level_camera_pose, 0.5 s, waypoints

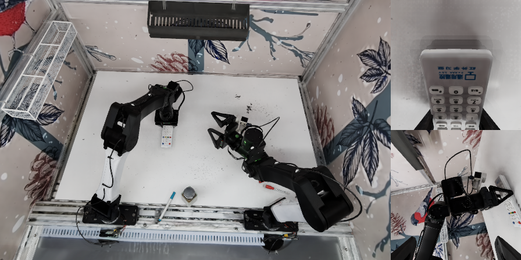R 78 741 449, -70 8 71, -8 98 -19, 89. L -114 926 546, -1 100 2, 100 2 -3, 49. Camera 945, 1 87 49, 100 -2 0
R519685362430508571492598481089 L471732387499600502600502497049

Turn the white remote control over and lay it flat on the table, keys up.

R520687362431511571494598479088 L471732386499600502600502497066
